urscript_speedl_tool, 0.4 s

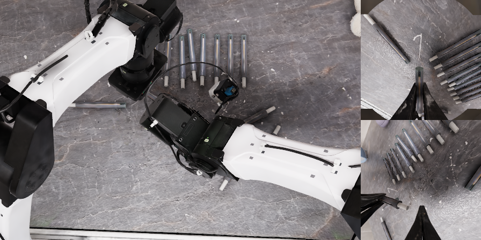R 10 770 269, -12 83 55, 74 44 -50, 0. L -80 762 341, -5 100 4, 57 0 82, 13. Camera 838, 0 94 33, 100 0 0

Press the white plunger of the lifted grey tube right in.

speedl(in_tool([0.001, -0.002, 0.001, -0.01, 0.01, 0.00]), a=5) # right
rq_move(255) # right
speedl(in_tool([0.002, 0.000, 0.001, 0.00, -0.01, 0.00]), a=5) # left
rq_move(255) # left
